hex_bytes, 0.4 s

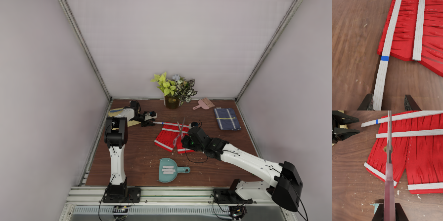R 105 728 355, -41 75 52, 88 48 -1, 9. L -95 849 569, 77 63 11, 5 12 -99, 34. Camera 895, 0 78 63, 100 0 0

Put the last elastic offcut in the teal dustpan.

800800800800800800FFF7E980180680B80680FA3D
